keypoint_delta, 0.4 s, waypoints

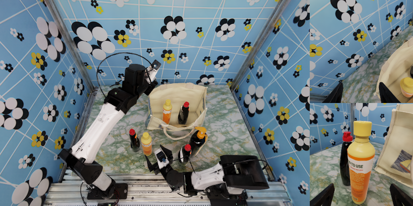R -4 744 265, -54 10 83, 84 -3 55, 87. L -26 469 526, 30 35 89, 78 44 -44, 56. Camera 898, 0 79 62, 100 0 0

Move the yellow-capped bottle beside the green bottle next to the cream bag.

R501531499492493491496497501 L500500499504506494499502501
